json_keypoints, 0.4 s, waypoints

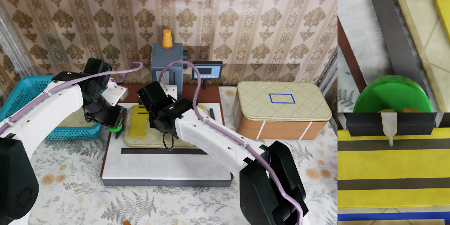R 511 23 105, 68 0 -73, 0 -100 0, 51. L 485 191 113, 33 -13 -94, -35 -94 1, 0. Camera 8 -4 704, 66 3 -75, 2 -100 -2
{"right": {"points": [429.1, 23.2, 192.9, 510.8, 59.0, 105.0, 511.0, -12.4, 105.1]}, "left": {"points": [445.5, 206.4, 225.3, 481.0, 181.6, 112.9, 488.0, 200.4, 112.8]}}

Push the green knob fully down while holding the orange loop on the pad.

{"right": {"points": [429.0, 20.6, 188.0, 508.1, 52.2, 98.1, 508.8, -9.0, 98.0]}, "left": {"points": [449.1, 205.0, 241.3, 486.1, 180.3, 129.4, 493.1, 199.0, 129.4]}}
